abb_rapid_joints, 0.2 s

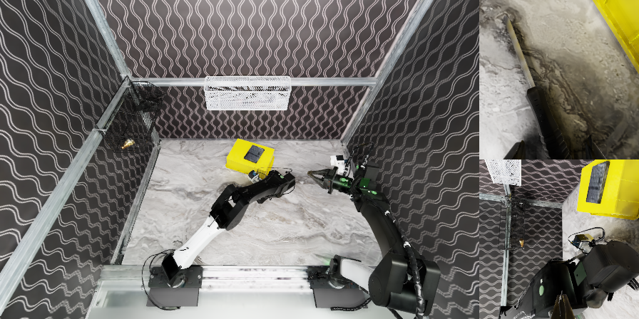R joints -11 67 47 -13 -63 50, 319 -217 259, 55 79 -25, -1 -30 -96, 0. L joints -53 150 128 -72 -35 -96, 372 -21 16, 42 40 -82, 67 -74 -1, 48. Camera -125 58 902, 62 1 -78, 1 -100 0
T_ROB_R: MoveAbsJ [-11.2,67.0,47.0,-13.4,-62.5,50.5], vmax, fine, tool0;
T_ROB_R: g_MoveTo 0.0;
T_ROB_L: MoveAbsJ [-52.7,149.8,128.2,-72.1,-35.4,-95.5], vmax, fine, tool0;
T_ROB_L: g_MoveTo 47.5;

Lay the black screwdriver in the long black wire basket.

T_ROB_L: MoveAbsJ [-52.7,149.8,128.0,-71.7,-34.9,-95.5], vmax, fine, tool0;
T_ROB_L: g_MoveTo 46.7;
